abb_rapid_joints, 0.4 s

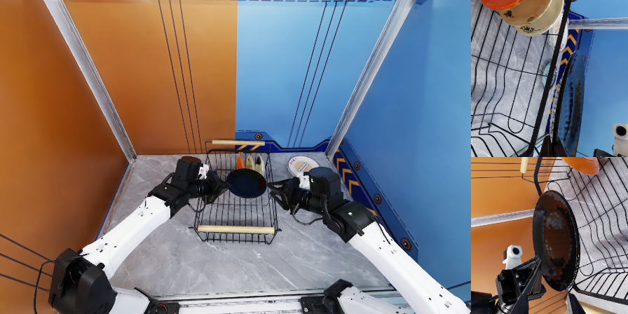R joints 26 61 61 -29 -17 82, 284 -110 310, 63 63 -45, -33 -30 -89, 29. L joints -28 83 69 -20 27 -71, 336 38 266, 43 -75 -50, 22 -45 87, 4. Camera -99 34 852, 70 -4 -71, -4 -100 1
T_ROB_R: MoveAbsJ [25.6,60.9,61.2,-29.1,-17.4,82.0], vmax, fine, tool0;
T_ROB_R: g_MoveTo 29.2;
T_ROB_L: MoveAbsJ [-28.0,82.7,69.1,-20.3,27.3,-70.8], vmax, fine, tool0;
T_ROB_L: g_MoveTo 3.5;

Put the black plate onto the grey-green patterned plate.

T_ROB_R: MoveAbsJ [26.1,61.3,61.9,-27.8,-16.9,81.8], vmax, fine, tool0;
T_ROB_R: g_MoveTo 30.0;
T_ROB_L: MoveAbsJ [-28.4,80.3,68.2,-14.6,22.6,-73.9], vmax, fine, tool0;
T_ROB_L: g_MoveTo 0.0;
